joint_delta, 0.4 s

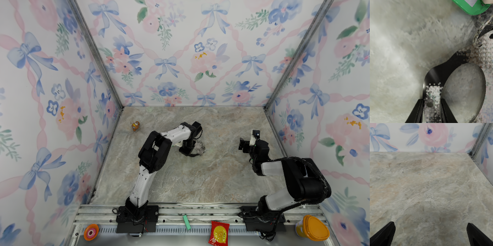R joints 2 89 21 45 8 1, 383 -318 86, 91 -11 -39, -10 -99 5, 91. L joints -38 126 95 -59 -1 -99, 334 62 13, 0 2 -100, 89 -46 -1, 20. Camera -123 75 886, 63 0 -78, 0 -100 0

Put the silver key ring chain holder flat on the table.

L500493512482501501520
